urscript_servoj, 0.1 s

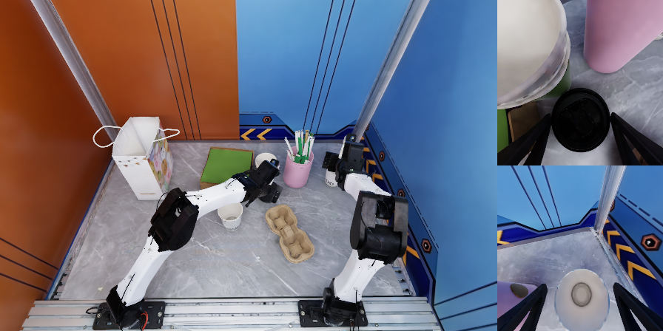R joints -12 103 67 3 4 2, 502 -421 145, 81 -23 -54, -28 -96 0, 93. L joints -49 137 113 -27 -11 -13, 430 -134 60, 55 -33 -76, -53 -85 -2, 83. Camera -137 -47 858, 65 -1 -76, -1 -100 0
servoj([-0.2068, 1.7925, 1.1641, 0.0507, 0.0631, 0.0361]) # right
rq_move(2) # right
servoj([-0.8570, 2.3966, 1.9727, -0.4655, -0.1853, -0.2187]) # left
rq_move(30) # left

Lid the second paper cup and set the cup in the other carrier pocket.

rq_move(0) # right
servoj([-0.8577, 2.4076, 1.9872, -0.4674, -0.1845, -0.2198]) # left
rq_move(29) # left
